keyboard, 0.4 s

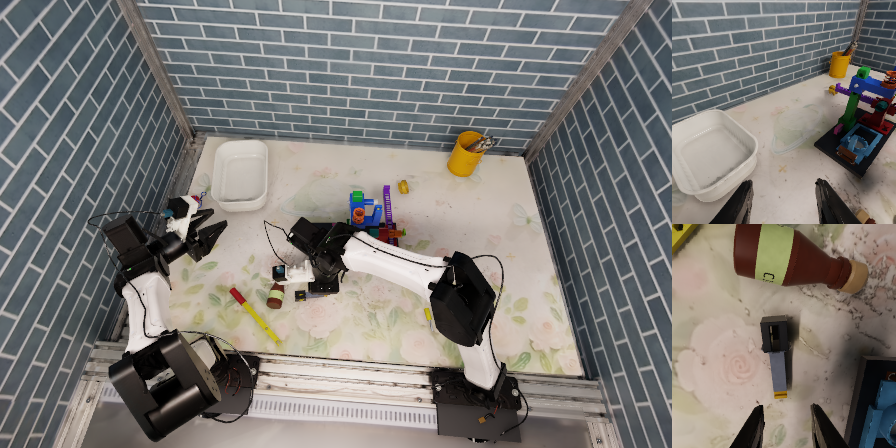R -27 834 317, -20 98 2, -9 -4 99, 33. L -262 694 416, 65 20 73, 75 1 -66, 46. Camera 911, 2 86 51, 100 -2 0

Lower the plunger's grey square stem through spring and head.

R> a10 f5 k1 q1 l1 L> r1
